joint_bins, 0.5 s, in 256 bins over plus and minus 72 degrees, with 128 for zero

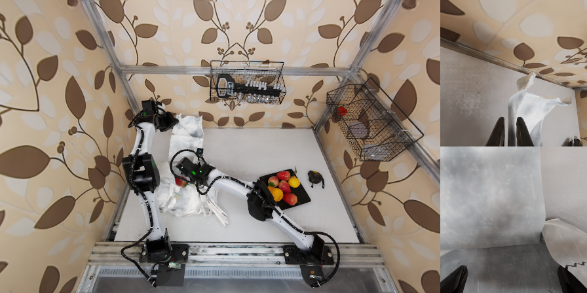R joints 61 154 141 -41 34 56, 392 202 70, 73 16 -67, -2 -97 -26, 92. L joints 10 129 123 -40 34 -24, 592 311 208, 67 -45 -59, 6 -76 64, 11. Camera -122 69 890, 62 0 -78, 1 -100 0

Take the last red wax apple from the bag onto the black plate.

129 131 134 126 127 129 255 128 128 129 127 128 128 0
